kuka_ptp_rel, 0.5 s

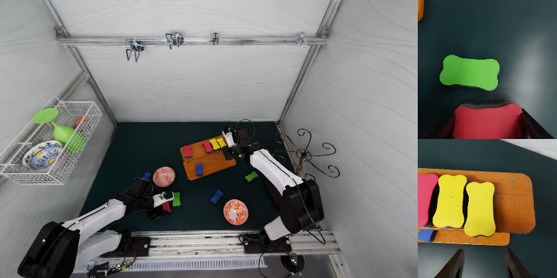R joints 20 87 68 -31 -2 -3, 387 -159 173, 59 25 -77, 39 -92 1, 45. L joints -21 63 18 -21 29 47, 164 154 25, 16 -59 -79, -96 -27 0, 65. Camera -131 -45 879, 64 -2 -76, -2 -100 1

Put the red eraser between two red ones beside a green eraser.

R: PTP_REL {A1 0.03, A2 1.86, A3 1.42, A4 0.91, A5 0.07, A6 0.73}
R: GRIP(43.5)
L: PTP_REL {A1 0.09, A2 -0.03, A3 0.03, A4 0.13, A5 0.00, A6 -0.09}
L: GRIP(88.8)
